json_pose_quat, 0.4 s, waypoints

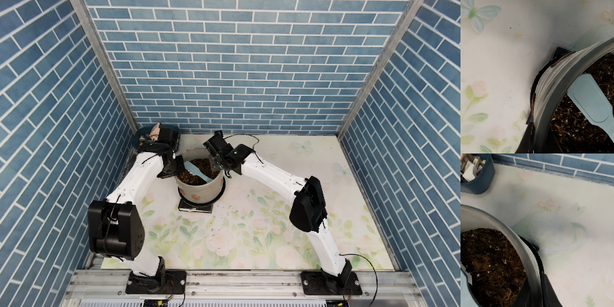R 421 94 181, 63 18 -76, 27 -96 -1, 12. L 364 276 174, 36 2 -93, 24 -97 7, 11. Camera -130 62 889, 64 -1 -77, 0 -100 2
{"right": {"position": [0.421, 0.094, 0.181], "rotation": [0.052, -0.929, -0.124, -0.345], "gripper": 0.012}, "left": {"position": [0.364, 0.276, 0.174], "rotation": [0.012, 0.974, 0.128, 0.186], "gripper": 0.011}}

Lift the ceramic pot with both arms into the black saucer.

{"right": {"position": [0.422, 0.093, 0.172], "rotation": [0.050, -0.932, -0.115, -0.339], "gripper": 0.053}, "left": {"position": [0.363, 0.270, 0.165], "rotation": [0.026, 0.975, 0.131, 0.177], "gripper": 0.051}}
